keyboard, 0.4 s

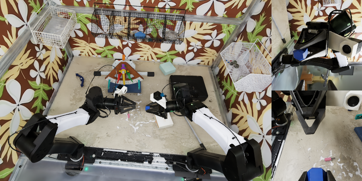R 84 679 361, -91 41 9, 11 4 99, 27. L 4 647 360, 100 1 -7, 1 -100 1, 33. Camera 876, 2 82 57, 100 -3 0

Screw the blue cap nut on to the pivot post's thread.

R> a5 r6 s5 i1 j3 x27
